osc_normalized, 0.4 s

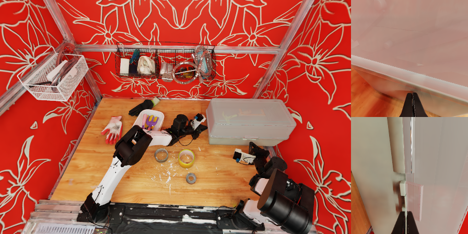R 312 -403 115, 99 2 -15, 15 -2 99, 2. L 434 -183 80, 34 -91 -23, -94 -35 1, 0. Camera -98 -34 794, 65 3 -76, 4 -100 -1

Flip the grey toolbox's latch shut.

[-0.002, -0.001, -0.001, 0.000, 0.000, 0.000, 0.95, 0.001, -0.002, 0.000, 0.000, 0.000, 0.000, 1.00]
